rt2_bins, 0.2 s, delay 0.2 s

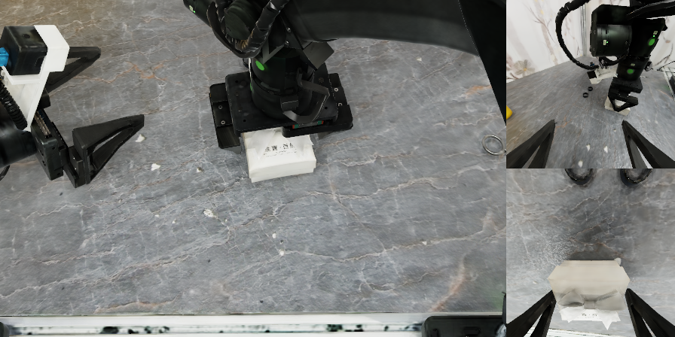R 233 -68 36, 0 2 -100, 17 -99 -2, 89. L 241 100 120, 53 -82 -21, -84 -54 1, 91. Camera -113 -55 692, 42 2 -91, 0 -100 -2

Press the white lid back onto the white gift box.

0 128 127 145 127 129 128 1 128 128 128 128 128 128 7
